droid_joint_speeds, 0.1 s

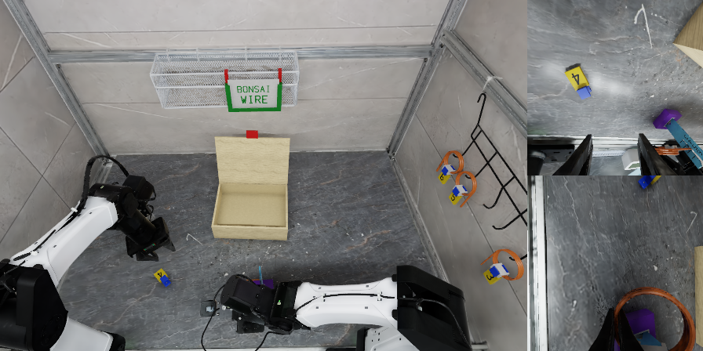R joints 74 82 42 -18 9 -23, 122 13 84, 30 46 -84, 94 -1 33, 7. L joints -10 86 67 -70 15 -35, 249 211 139, -3 -27 -96, 43 -87 23, 45. Camera -129 -58 885, 65 0 -76, -1 -100 -1

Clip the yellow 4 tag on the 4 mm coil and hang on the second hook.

[0.08, 0.10, 0.50, -0.44, 0.05, 0.12, 1.00, 0.36, 0.42, 0.09, -0.03, -0.10, -0.19, 0.52]
